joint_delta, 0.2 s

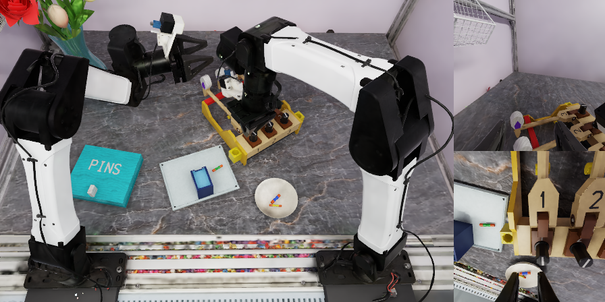R joints 38 114 99 -77 -3 4, 288 -68 118, -8 3 -100, 55 -83 -6, 19. L joints -14 123 69 58 61 -3, 466 40 190, 26 -96 3, -96 -26 1, 50. Camera -120 2 709, 51 -2 -86, -1 -100 1

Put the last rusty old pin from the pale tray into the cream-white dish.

R537481500522472256499 L500500500500500500501
